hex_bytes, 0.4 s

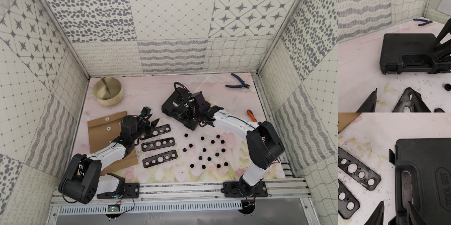R 48 865 492, -53 75 39, 60 0 80, 32. L -100 845 465, 56 36 75, 80 -1 -60, 48. Camera 977, -2 86 51, 100 2 0

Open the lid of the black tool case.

899883A387FA7D57F1A798008008008008008007BB
